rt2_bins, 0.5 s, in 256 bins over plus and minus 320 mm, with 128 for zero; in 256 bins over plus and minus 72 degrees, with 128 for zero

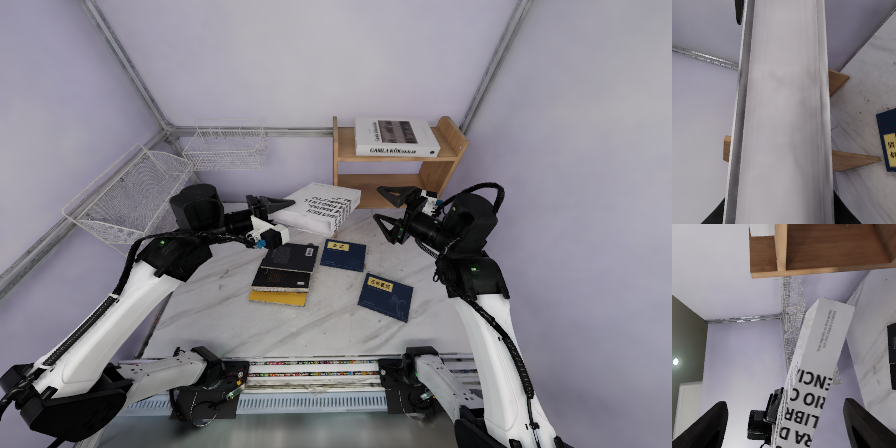R 295 -175 440, 71 70 -8, -10 -2 -99, 80. L 291 42 419, 47 -87 -18, -36 0 -93, 39. Camera -56 -61 795, 63 -1 -77, -1 -100 1

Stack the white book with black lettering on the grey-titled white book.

0 138 137 144 127 119 151 34 121 122 139 128 112 122 255
